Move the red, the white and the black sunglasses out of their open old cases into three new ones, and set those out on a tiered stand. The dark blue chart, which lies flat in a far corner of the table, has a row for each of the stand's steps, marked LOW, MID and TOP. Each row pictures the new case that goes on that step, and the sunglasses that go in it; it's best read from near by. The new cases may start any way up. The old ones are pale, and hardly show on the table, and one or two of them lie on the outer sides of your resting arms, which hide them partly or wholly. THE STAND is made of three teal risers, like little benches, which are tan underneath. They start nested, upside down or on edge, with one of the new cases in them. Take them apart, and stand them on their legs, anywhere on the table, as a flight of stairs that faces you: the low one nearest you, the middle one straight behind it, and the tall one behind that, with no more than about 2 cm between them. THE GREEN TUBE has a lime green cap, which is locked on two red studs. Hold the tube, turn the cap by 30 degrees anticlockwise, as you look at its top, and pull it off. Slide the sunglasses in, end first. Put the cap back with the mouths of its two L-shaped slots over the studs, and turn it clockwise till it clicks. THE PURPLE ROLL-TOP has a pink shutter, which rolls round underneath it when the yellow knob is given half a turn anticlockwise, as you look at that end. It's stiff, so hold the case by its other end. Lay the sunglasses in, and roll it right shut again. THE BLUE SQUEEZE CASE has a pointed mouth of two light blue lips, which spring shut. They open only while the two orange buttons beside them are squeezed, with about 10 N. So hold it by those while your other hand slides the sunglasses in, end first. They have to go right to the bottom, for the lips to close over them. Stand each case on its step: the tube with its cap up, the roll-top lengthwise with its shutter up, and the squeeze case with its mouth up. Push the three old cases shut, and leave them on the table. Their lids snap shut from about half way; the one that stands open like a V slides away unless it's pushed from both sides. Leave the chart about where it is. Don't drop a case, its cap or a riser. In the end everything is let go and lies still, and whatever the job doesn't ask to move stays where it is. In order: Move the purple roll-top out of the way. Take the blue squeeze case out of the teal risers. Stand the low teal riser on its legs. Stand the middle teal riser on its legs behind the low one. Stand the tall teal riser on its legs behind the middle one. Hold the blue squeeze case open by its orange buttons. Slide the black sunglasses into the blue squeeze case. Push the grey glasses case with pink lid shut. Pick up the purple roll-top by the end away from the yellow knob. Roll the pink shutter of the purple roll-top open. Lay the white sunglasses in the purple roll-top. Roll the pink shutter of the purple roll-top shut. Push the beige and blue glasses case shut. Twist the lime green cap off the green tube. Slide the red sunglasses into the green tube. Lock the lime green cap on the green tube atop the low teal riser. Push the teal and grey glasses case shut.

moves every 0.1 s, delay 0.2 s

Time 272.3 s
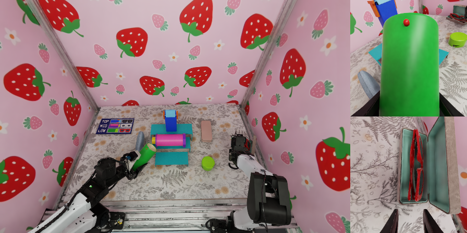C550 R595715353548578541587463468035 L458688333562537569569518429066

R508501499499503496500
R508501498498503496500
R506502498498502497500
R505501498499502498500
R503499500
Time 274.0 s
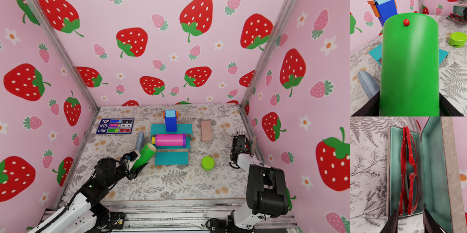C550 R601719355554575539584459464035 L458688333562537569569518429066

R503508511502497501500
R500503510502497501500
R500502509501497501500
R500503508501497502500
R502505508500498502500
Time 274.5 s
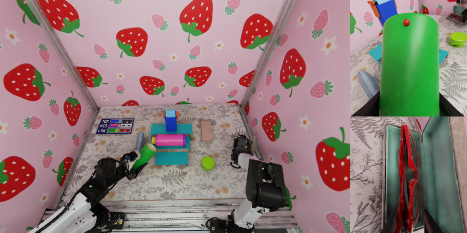C550 R604723357554574539583458464035 L458688333562537569569518429066

R502506507
R500504507501498502500
R498503506501497502500
R497502505500497502500
R496502504500497502500
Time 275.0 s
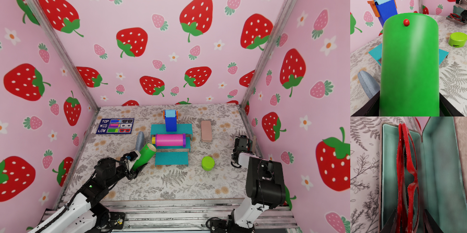C550 R605724358554574539583458463035 L458688333562537569569518429066

R496502504500497502500
R496502504500497502500
R496502503500498502500
R497502503
R498502501
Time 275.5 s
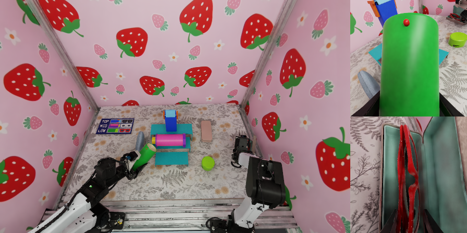C550 R605724358554575539584459464035 L458688333562537569569518429066

R498501500
R498501500
hold
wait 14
R500501499499500500466
R500501498499500500466
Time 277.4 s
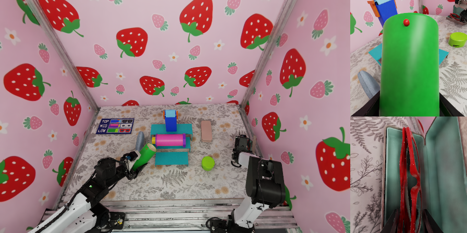C550 R605725359553575540584460464035 L458688333562537569569518429066

R499502499500499501482
R497506496499499501485
R497506496499499501485
R497505496499499501485
R497505496
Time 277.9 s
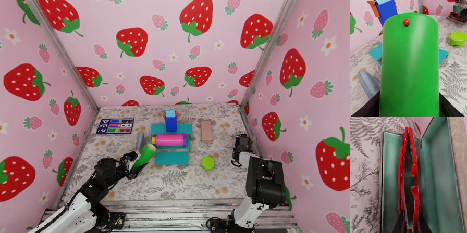C550 R606723359554574540583459463016 L458688333562537569569518429066

R497505496
R497505496
R497505496
R497505496
R497505496
R497505496
R497505496
R495501495497499502490
R494496494496499502490
R492491494496499502490
R491484495496499502490
R489474500498499501490
R490464505501499499490
R494465508503500498490
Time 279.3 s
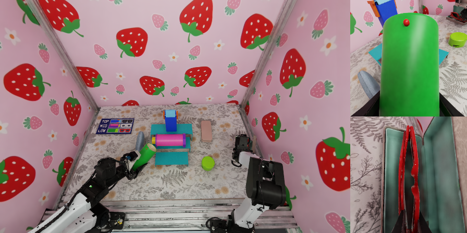C550 R604723358552577537585460465016 L458688333562537569569518429066

R500469508505501497490
R505473508505502496490
R506475508506502495490
R506475509506502495490
R506475509507502495490
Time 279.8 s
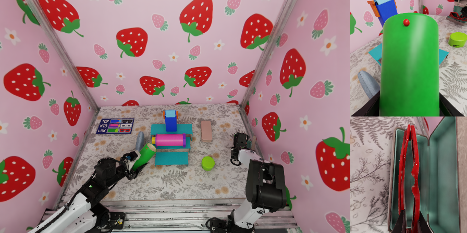C550 R601720358549580536587461468016 L458688333562537569569518429066

R506477509506502495490
R506482507505502496490
R504490504503501497490
R503497501
hold
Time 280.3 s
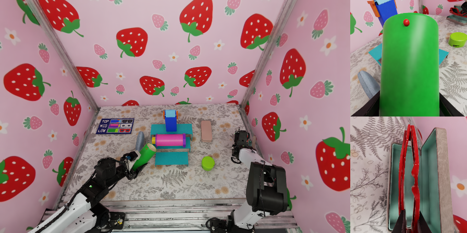C550 R602714360551576539585461465016 L458688333562537569569518429066

hold
hold
hold
hold
hold
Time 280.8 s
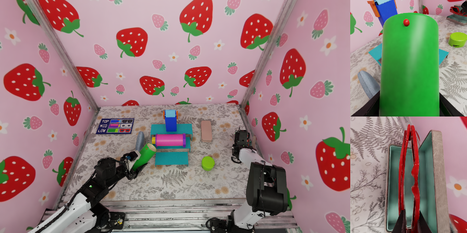C550 R602714360552575540585460465016 L458688333562537569569518429066

hold
R499502499
R499502499
R499502498
R496492500
R492482502
R492482502
R495485503
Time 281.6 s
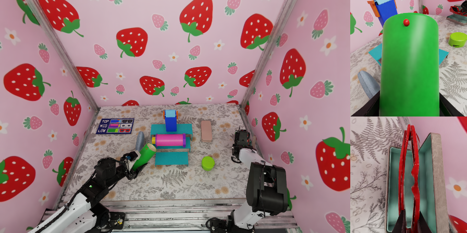C550 R601713360552576540585460466016 L458688333562537569569518429066

R499493499
R500498497
R500498498
R500498499
R500497500
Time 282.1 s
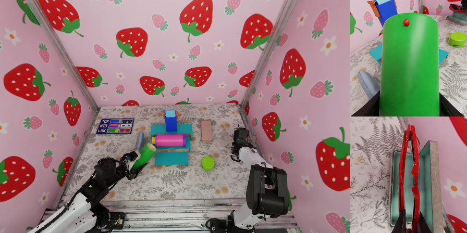C550 R600710361552575540585460466016 L458688333562537569569518429066

R500497501
hold
hold
hold
hold
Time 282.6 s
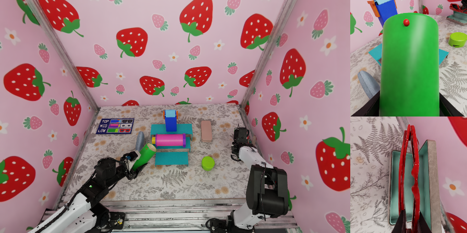C550 R600709361552576540585460465016 L458688333562537569569518429066

R494493501497495498490 L500500494497501504490
R488487502494491496490 L500501488494501507490
R479478505492484494490 L497505484492503512490
R473473506490479492490 L493512481492504515490
R464468506488472489490 L489527475491512516490
R457465505486468486490 L490537468491520516490
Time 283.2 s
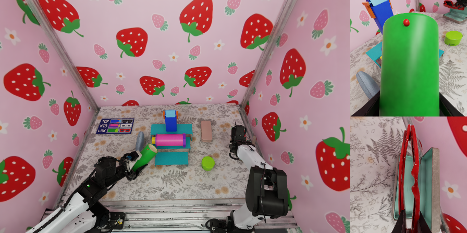C550 R594703363550575543586455477016 L459685330562543566565519426066

R451463502485464484490 L494537467491525510490
R449462500485463483490 L500533468491528503490
R449463494486462482490 L509523472493529495490
R450464491486462481490 L517516475494529489490
R451465485487462480490 L526505480496530485490
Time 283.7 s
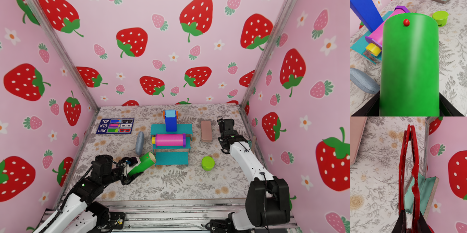C550 R573686366541572556578440520016 L455691324569553550546520414066

R451465483488462479490 L532491486501530480490
R453467478489463478490 L539479493503526479490
R455467476490463477490 L543471498504522479490
R459469472491463476490 L542469500503517483490
R461469469492463476490 L541468503502513486490
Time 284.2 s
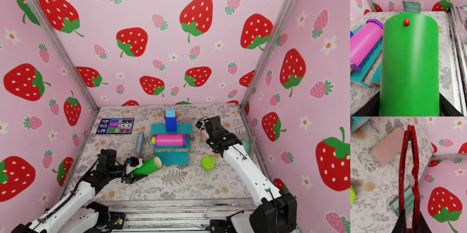C550 R549668358525569568538428558016 L468692322589540522520510402066

R465470465493463475490 L535474504501509490490
R467471463494463475490 L531482503499507493490
R471473461495463474490 L519491500498505496490
R473475460496464474490 L509496499497502498490
R476477458498464474490 L502499499
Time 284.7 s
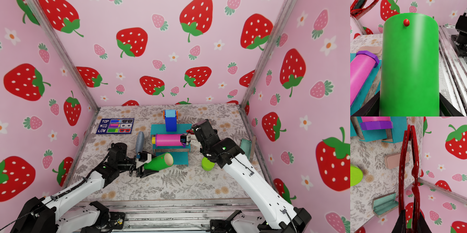C550 R534654346509566575492425566016 L480684325594531513510511401066

R479478457500465474490 L501501498
R483482461501469478490 L501501498
R485484467503473481490 L501501498
R488495477502481485490 L501502498
R488503485501486488490 L501502498
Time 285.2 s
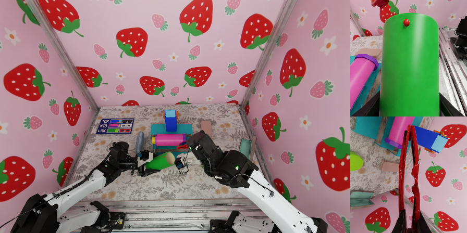C550 R524641328489561578447430547016 L481684325595530513510510401066

R486513493499492491490 L500502498
R483520497499495493490 L500501498
R487520500498497494490 L500501498
R490518503498499495490 L500501498
R494511505 L500501498
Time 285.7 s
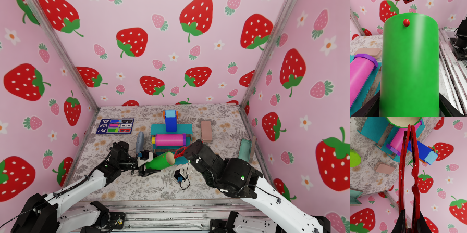C550 R520643323485561578437434541016 L481684325595530513510509401066

R494510505 L500501498
R494510504
R494510504
R495509503
R496506502
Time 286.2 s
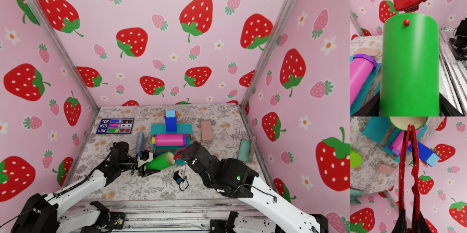C550 R519644324487562577436435541016 L481684324595530512510509401066

R498502501
hold
hold
hold
hold
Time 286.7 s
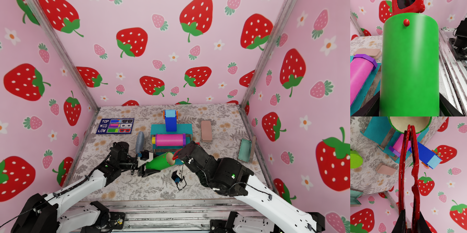C550 R518645324487562577436436541016 L481684324595530512510509401066

R499500500498498500490
R497499501497497499490
R494501501497497500490
R491503501498498501490
R491504500
R489505500
R487508501
R485511500
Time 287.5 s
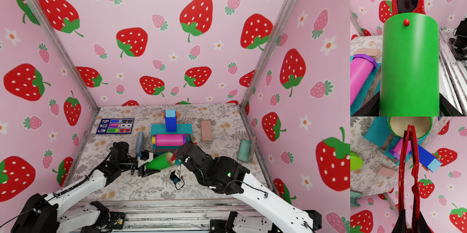C550 R516647325486564576435437541016 L481684324595530512510509401066

R482513501500501502490
R480515501
R478516502501502502490
R478517502502502502490
R479516503502502503490
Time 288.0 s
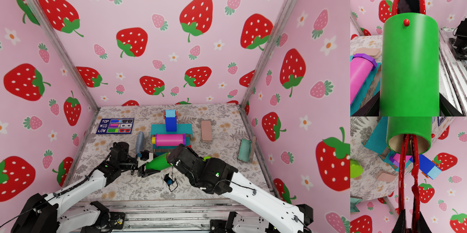C550 R508654324486565575434438542016 L481684324595530512510509401066

R479515503502502503490
R485508503502502503490
R486507502502501502490
R488507502
R488508502
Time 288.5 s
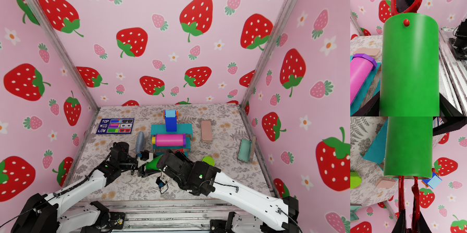C550 R501660325485564575435436541016 L481684324595530512510509401066

R491507502
R493506501
R494505500
R494506500500501500490
R494507500
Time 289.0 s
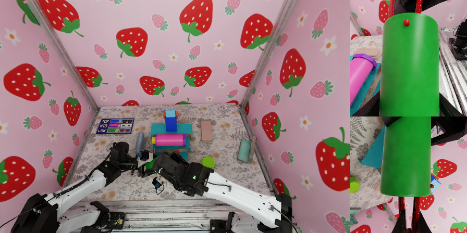C550 R498663325485564575435436541016 L481684324595530512510509401066

R494508500500501499490
R495506499
R497504499
R499502500
hold
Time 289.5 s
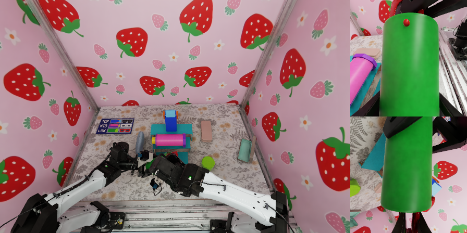C550 R496666324485565575435437541016 L481684324595530512510509401066

hold
hold
hold
hold
hold
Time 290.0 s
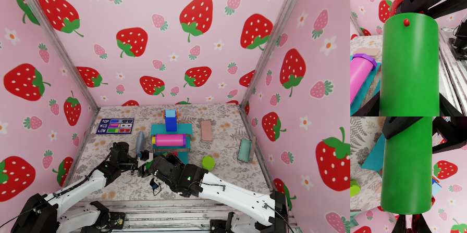C550 R496666325486564575435436542016 L481684324595530512510509401066

R500500500500499499514
R500500500499499499514
R500500500499499499512
hold
hold
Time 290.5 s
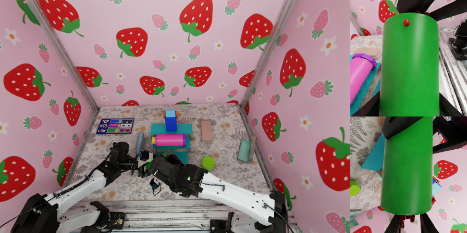C550 R496666325486564575435437542028 L481684324595530512510509401066

hold
hold
hold
hold
hold
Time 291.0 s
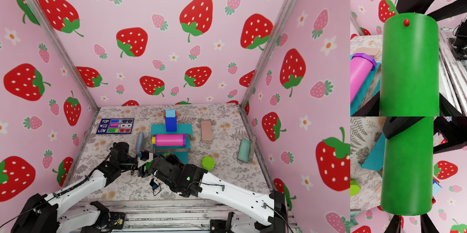C550 R496666325486564575434437541028 L481684324595530512510509401066

hold
hold
hold
hold
hold
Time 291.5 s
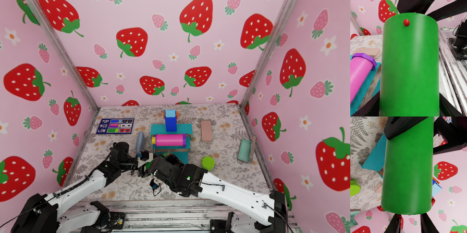C550 R496666324486565575434437541028 L481684324595530512510509401066

R503496494500501500500
R506493488500502499500
R508489483
R509486481
R513481479501504499500
R516476477500504499500
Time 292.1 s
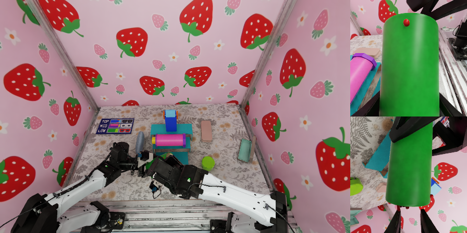C550 R496664320485566574433439542028 L481684324595530512510509401066

R518471481499506501500
R521471487498509502500
R525480495494513506500
R526490498490516508500
R533505504484521512500
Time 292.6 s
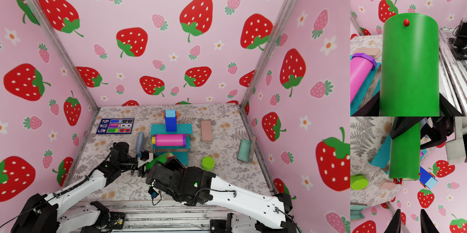C550 R499651314485567573439436546028 L481684324595530512510509401066

R539514509479525516500
R543525514477527519540
R544528513477527522540
R542534513477527522540
R535537515479526523530
